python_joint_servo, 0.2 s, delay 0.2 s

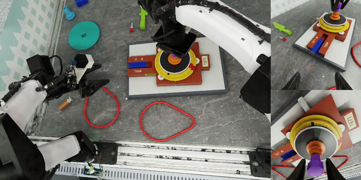R joints 45 133 131 -87 -1 75, 312 16 134, 0 1 -100, -51 -86 -1, 37. L joints 24 75 32 -33 61 76, 254 259 110, 47 -74 -47, -85 -53 -2, 58. Camera -1 3 712, 31 21 -93, 7 -98 -20
right.servo_j([0.793, 2.313, 2.281, -1.526, -0.016, 1.310])
right.gripper.move(0.037)
left.servo_j([0.416, 1.310, 0.566, -0.578, 1.067, 1.324])
left.gripper.move(0.058)

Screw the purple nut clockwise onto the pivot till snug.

right.servo_j([0.796, 2.301, 2.263, -1.508, -0.005, 0.236])
left.gripper.move(0.059)
